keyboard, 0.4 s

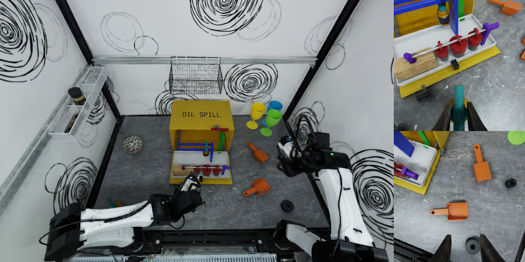R 373 671 367, -17 89 43, 93 0 36, 36. L -7 766 295, 34 66 67, 90 -1 -44, 19. Camera 901, 1 77 64, 100 -1 0

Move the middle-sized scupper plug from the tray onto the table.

L> d25 f20 s19 e4 x13
